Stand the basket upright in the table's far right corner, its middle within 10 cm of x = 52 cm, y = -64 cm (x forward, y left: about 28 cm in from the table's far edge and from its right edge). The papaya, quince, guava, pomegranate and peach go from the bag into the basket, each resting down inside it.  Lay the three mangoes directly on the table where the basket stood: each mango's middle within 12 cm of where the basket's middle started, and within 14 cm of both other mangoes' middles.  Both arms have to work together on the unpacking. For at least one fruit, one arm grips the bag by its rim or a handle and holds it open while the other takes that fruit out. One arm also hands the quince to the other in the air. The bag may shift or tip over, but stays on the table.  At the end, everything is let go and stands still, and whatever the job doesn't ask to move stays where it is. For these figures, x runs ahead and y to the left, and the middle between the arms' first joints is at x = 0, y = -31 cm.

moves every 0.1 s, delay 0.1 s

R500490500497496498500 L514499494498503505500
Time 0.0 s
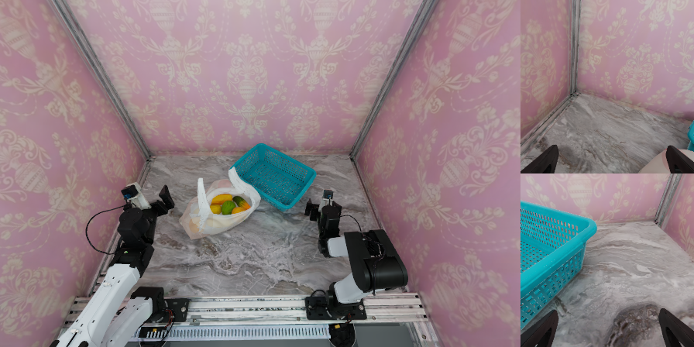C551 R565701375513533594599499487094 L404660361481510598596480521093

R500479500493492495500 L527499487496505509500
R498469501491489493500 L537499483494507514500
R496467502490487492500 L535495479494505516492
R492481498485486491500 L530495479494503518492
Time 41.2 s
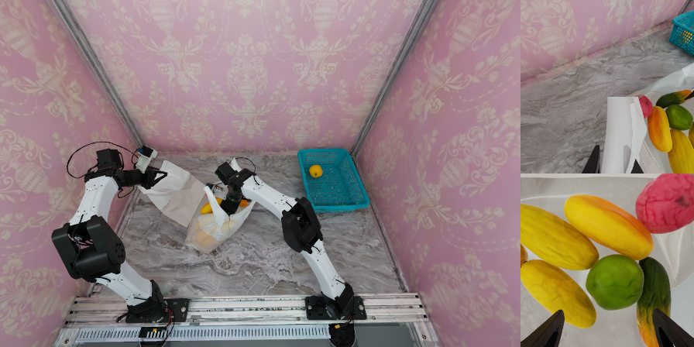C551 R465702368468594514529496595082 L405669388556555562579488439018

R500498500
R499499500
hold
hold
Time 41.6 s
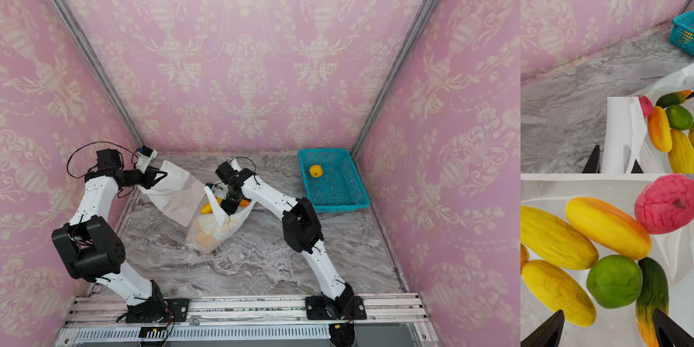C551 R465701368468594514529496595082 L405669388556555562579488439018

hold
R496514503
R492525505
R490533507
R490537508
R492537507
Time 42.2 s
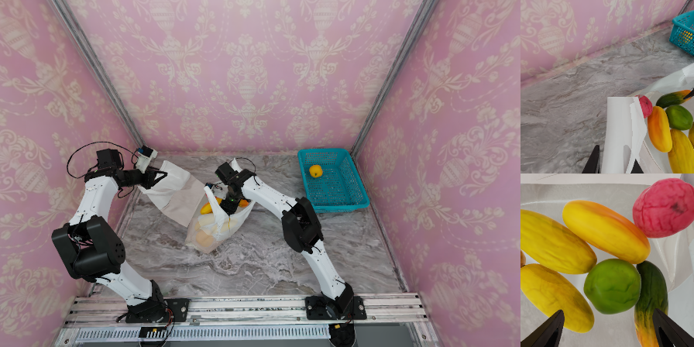C551 R463703369466592516530494595082 L405669388556555562579488439018

R493540505498500497500
R494538503498500497500
R494535503498501497500
R494533503498501497500
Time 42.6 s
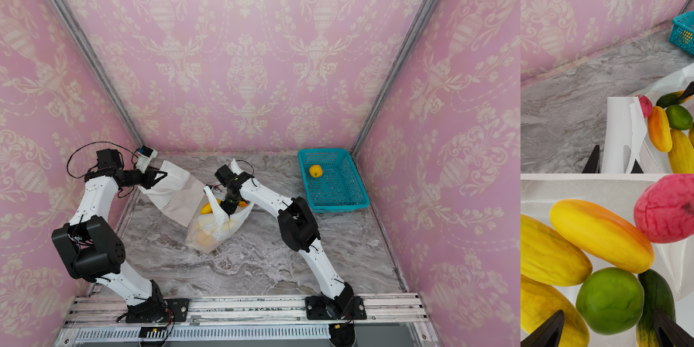C551 R462708370466593516530494595082 L405669388556555562579488439018

R495532502499501497500
R494531502
R494530503
R496530502499501497500
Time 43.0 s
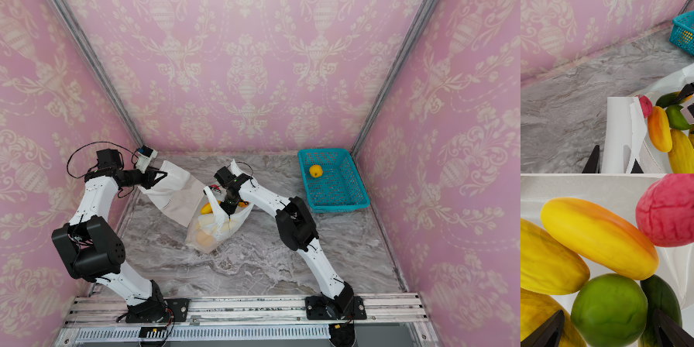C551 R461710371466592516529494595082 L405669388556555562579488439018

R498528500498501497500
R499525500498501496500
R500524499498501496495
R500524499498501496495
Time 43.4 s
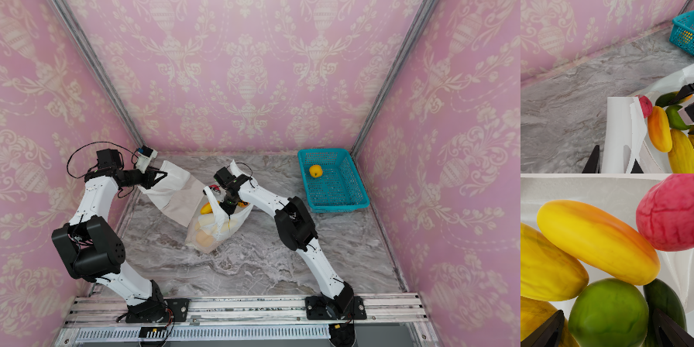C551 R461711371465592517529494595081 L405669388556555562579488439018

R500523499498501496490
R500523499498501496490
R500523499498501496490
R500521499498501497490
